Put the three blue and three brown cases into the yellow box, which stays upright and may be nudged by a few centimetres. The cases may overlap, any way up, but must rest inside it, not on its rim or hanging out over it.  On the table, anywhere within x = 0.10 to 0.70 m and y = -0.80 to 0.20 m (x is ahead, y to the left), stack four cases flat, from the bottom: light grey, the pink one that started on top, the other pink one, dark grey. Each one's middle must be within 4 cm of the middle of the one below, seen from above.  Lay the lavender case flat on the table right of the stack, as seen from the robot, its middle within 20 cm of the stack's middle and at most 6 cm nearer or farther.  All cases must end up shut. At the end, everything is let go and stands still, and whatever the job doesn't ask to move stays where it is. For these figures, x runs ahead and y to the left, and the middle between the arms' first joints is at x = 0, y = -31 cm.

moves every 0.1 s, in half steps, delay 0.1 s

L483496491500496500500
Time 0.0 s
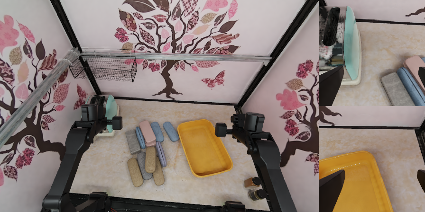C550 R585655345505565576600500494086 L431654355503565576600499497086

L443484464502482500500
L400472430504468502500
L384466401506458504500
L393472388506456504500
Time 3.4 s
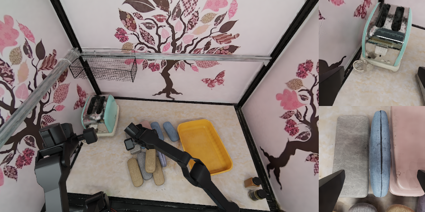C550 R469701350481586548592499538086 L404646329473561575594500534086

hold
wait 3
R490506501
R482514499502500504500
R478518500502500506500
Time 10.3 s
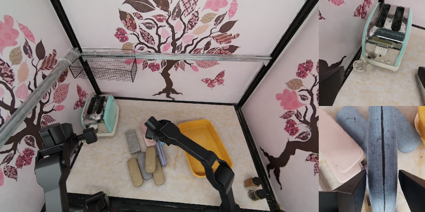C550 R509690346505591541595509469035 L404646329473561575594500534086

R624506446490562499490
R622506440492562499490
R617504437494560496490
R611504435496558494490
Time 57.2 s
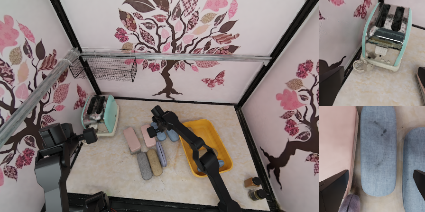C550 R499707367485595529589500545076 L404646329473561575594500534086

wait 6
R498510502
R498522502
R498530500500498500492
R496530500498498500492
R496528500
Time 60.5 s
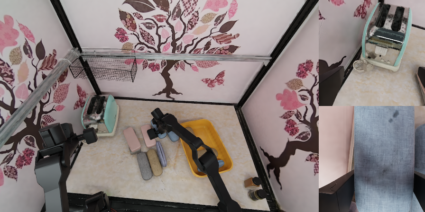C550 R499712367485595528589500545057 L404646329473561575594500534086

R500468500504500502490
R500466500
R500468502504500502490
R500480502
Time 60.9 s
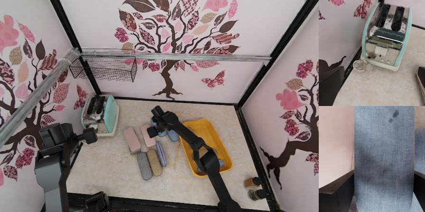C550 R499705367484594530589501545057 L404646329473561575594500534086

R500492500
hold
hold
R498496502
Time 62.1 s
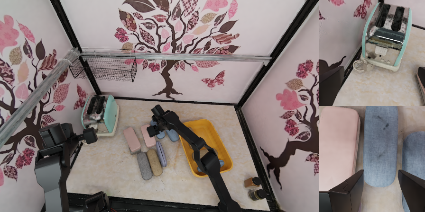C550 R498704367483594531589501545040 L404646329473561575594500534086

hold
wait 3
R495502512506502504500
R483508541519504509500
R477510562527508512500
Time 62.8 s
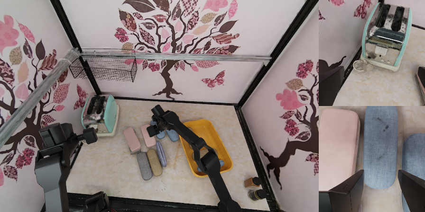C550 R497705371482592536590501545040 L404646329473561575594500534086

R480504552525508510500
R494502525512504505500
R500502506
R500498500
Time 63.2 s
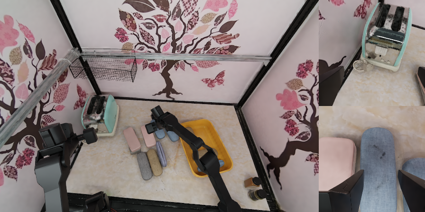C550 R495707377479586546591500541040 L404646329473561575594500534086

hold
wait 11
R498510504500500500513
R494522504500500500513
R494528504500500500519
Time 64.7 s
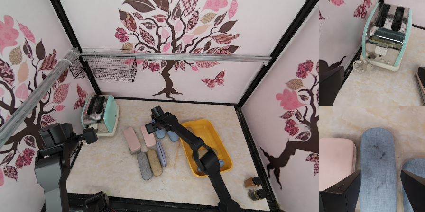C550 R494708378479586547591500541056 L404646329473561575594500534086

R494528506500500500510
R494528506500500500513
R494526504
R498528502
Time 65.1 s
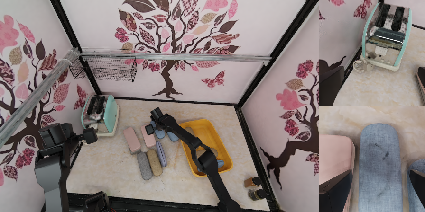C550 R494714379479586546591500541070 L404646329473561575594500534086

R500528502
R500528502
R498528500
R500524500
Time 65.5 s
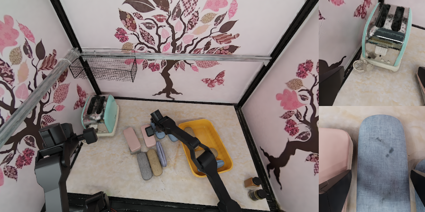C550 R494718379479586547591500541070 L404646329473561575594500534086

R500520500
R500520498498500498471
R500514496498500498471
R502512498498500500483
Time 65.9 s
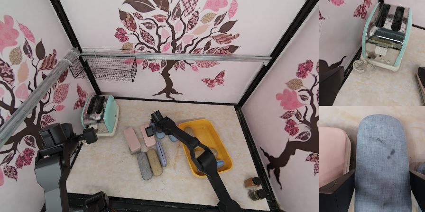C550 R493719380479585548591499541057 L404646329473561575594500534086

R500500498500500500485
R502504494498500498485
R502506496498500498485
R500496498
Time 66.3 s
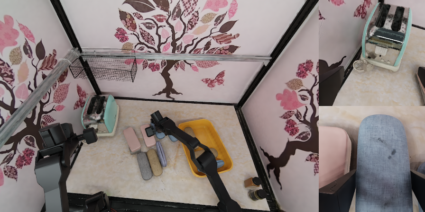C550 R493719379479585548591500541057 L404646329473561575594500534086

R502484498
R500476498
R500472498
R498466500
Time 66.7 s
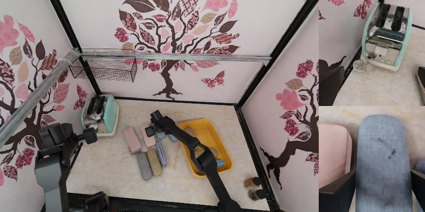C550 R493717378479586546591500542057 L404646329473561575594500534086

R500466500
R500468500
R500468500
R500466500
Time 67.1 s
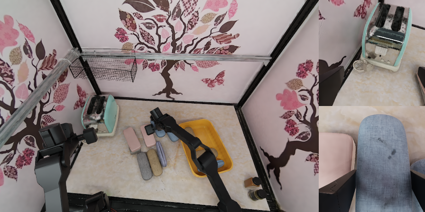C550 R493711378479586546591500542057 L404646329473561575594500534086

R500468500
R500468502
R500466502
R500480502
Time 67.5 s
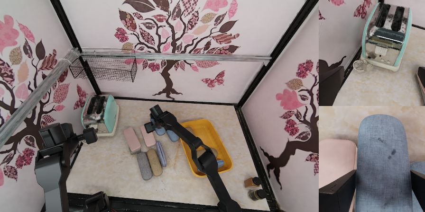C550 R493704379479586546591500542057 L404646329473561575594500534086

R500494500
hold
hold
hold
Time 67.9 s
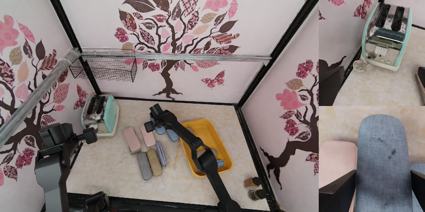C550 R493704378479586546591500542057 L404646329473561575594500534086

hold
R506496502
R529492506
R557486514502504500490
R588482517504508498490
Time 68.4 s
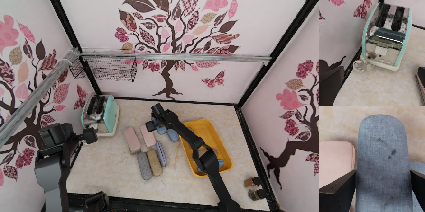C550 R498702379479586546591500541057 L404646329473561575594500534086

R610478516504508498490
R629478508504510496490
R642480499504510496490
R645484485506510496490
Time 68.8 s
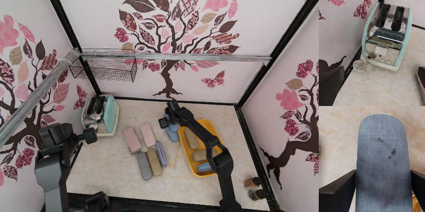C550 R523698382485585550594497534057 L404646329473561575594500534086

R646488473506510496490
R641494461506510496490
R631498452504510496490
R616506447504510496490
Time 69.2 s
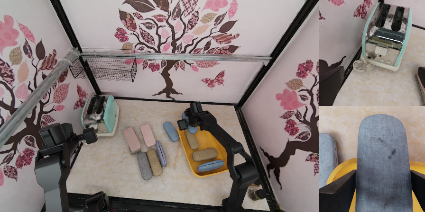C550 R552696375491584554596493527057 L404646329473561575594500534086

R598508448504508496490
R576510452504506496490
R555508462502504496490
R530504478
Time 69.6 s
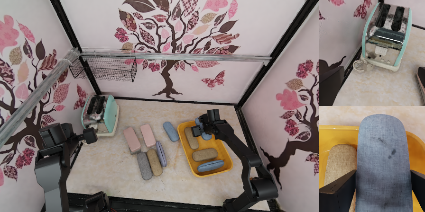C550 R568697365495583556597490522057 L404646329473561575594500534086

R511502491
hold
hold
hold
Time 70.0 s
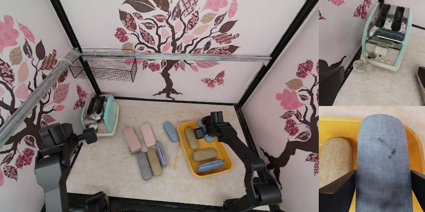C550 R570697364496583556597490522057 L404646329473561575594500534086

hold
R500512500
R498522500
R498528500
R500530500
R500528500
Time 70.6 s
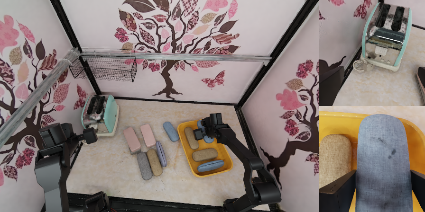C550 R569702364495583556597490523057 L404646329473561575594500534086

R500528500
R500528502
R500530502
R502530500
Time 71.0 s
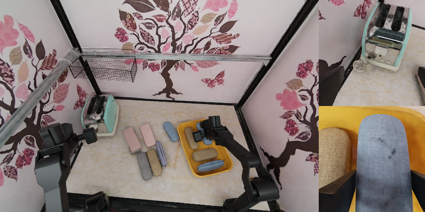C550 R569708364495583556597490523057 L404646329473561575594500534086

R500530500
R500528500
R500528502
R500528502
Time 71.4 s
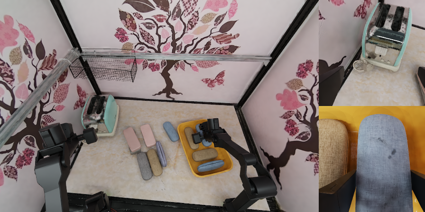C550 R569714364495583556597490523057 L404646329473561575594500534086

R502528500
R502522500
R500520500
R500510502502500500514
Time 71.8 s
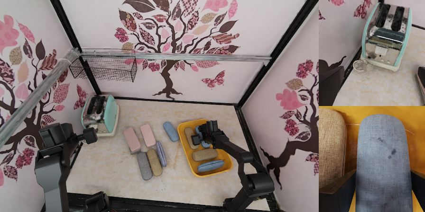C550 R569718364495583556597490523057 L404646329473561575594500534086

R500504500500500500514
R500502498500500500512
hold
hold
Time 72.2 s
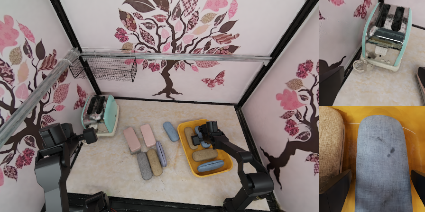C550 R569719364495582556597490522069 L404646329473561575594500534086

hold
hold
R502490500
R502476500
R500468500
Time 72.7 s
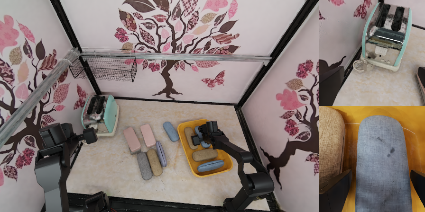C550 R569717364495582556597490522069 L404646329473561575594500534086

R500470500
R500470500
R500470500
R500470500
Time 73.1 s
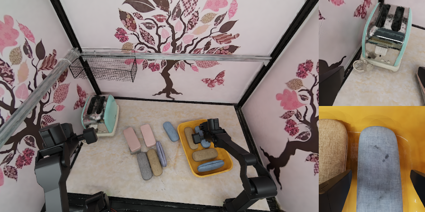C550 R569711364495582556597490522069 L404646329473561575594500534086

R500470498
R500470498500500500508
R500470498500500500508
R500472500500500500514
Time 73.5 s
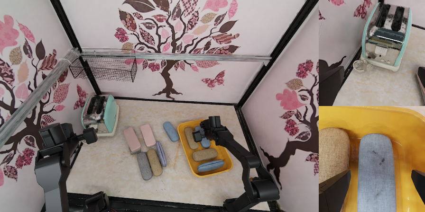C550 R569705364495582556597490523078 L404646329473561575594500534086

R500472500500500500508
R500482500500500500506
R500494500
hold
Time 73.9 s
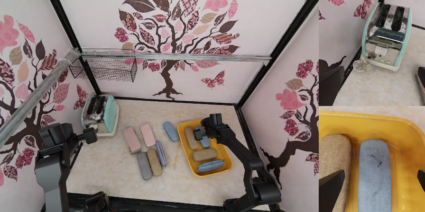C550 R569701364495582556597490523087 L404646329473561575594500534086

hold
R510486497500502502500
R535448487504512504500
R568406467509526507500
R590372445515536509500
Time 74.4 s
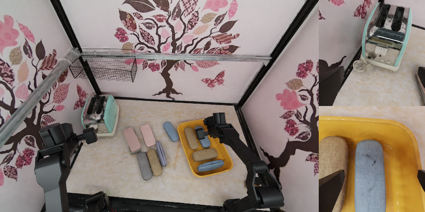C550 R576691361498581559599492515087 L404646329473561575594500534086

R598358418515542509500
R588364399515542509500
R572382392515538509500
R553410404515530507500
